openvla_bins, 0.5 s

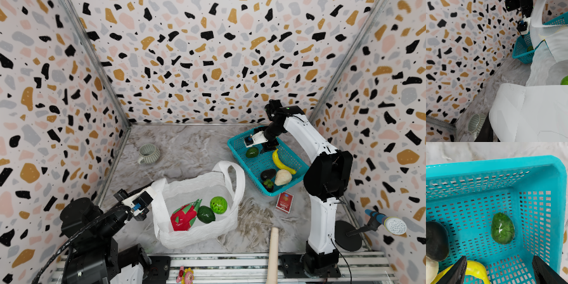R 217 15 831, -27 48 84, -31 -87 39, 74. L -184 131 528, 53 -52 67, 61 78 13, 7. Camera 794, 1 -64 -77

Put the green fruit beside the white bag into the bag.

136 132 141 128 129 124 183 128 128 128 128 128 128 0
